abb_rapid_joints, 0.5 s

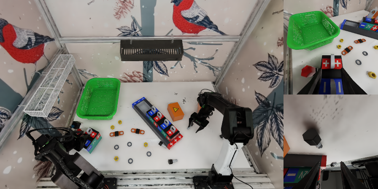R joints -1 114 82 -77 -18 41, 292 -260 58, -31 31 -90, -71 -70 0, 46. L joints 55 68 39 -50 58 78, 230 384 134, 74 -40 -55, -47 -88 0, 43. Camera -111 72 887, 64 -1 -77, -2 -100 0
T_ROB_R: MoveAbsJ [-0.6,113.5,82.4,-77.0,-18.2,41.0], vmax, fine, tool0;
T_ROB_R: g_MoveTo 45.9;
T_ROB_L: MoveAbsJ [55.4,68.5,39.4,-50.4,57.6,77.8], vmax, fine, tool0;
T_ROB_L: g_MoveTo 42.7;

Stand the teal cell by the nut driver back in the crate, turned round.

T_ROB_R: g_MoveTo 45.7;
T_ROB_L: MoveAbsJ [61.5,70.4,45.1,-65.8,58.4,91.6], vmax, fine, tool0;
T_ROB_L: g_MoveTo 90.4;
